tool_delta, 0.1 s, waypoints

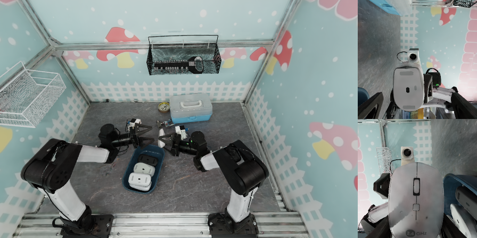R -80 639 371, -96 6 26, 4 100 -7, 59. L -140 624 404, 97 3 25, 2 -100 4, 92. Camera 797, 0 78 63, 100 0 0

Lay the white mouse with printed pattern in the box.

R494485508505497494459 L500499520498503502501
